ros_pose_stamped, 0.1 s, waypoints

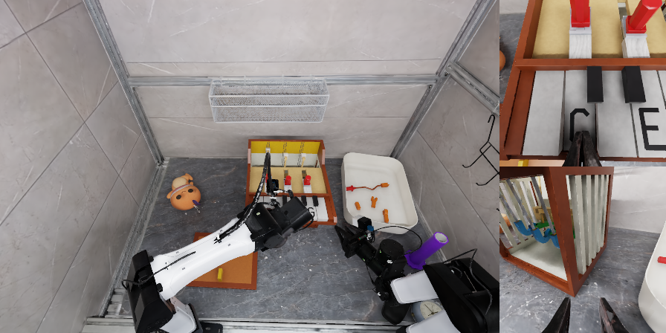R 337 -175 105, 84 51 -17, 51 -86 -5, 29. L 282 79 243, 69 5 -72, 4 -100 -2, 3. Camera -102 92 877, 67 7 -73, 8 -100 -2
right_pose: {position: {x: 0.3366, y: -0.1750, z: 0.1053}, orientation: {x: -0.742, y: -0.187, z: -0.614, w: 0.191}}
right_gripper: {position: 0.0293}
left_pose: {position: {x: 0.2818, y: 0.0788, z: 0.2432}, orientation: {x: -0.927, y: -0.016, z: -0.374, w: 0.019}}
left_gripper: {position: 0.0028}

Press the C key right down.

right_pose: {position: {x: 0.2965, y: -0.1965, z: 0.1165}, orientation: {x: -0.725, y: -0.262, z: -0.590, w: 0.241}}
right_gripper: {position: 0.0298}
left_pose: {position: {x: 0.2770, y: 0.0803, z: 0.2302}, orientation: {x: -0.936, y: -0.007, z: -0.351, w: 0.028}}
left_gripper: {position: 0.0036}
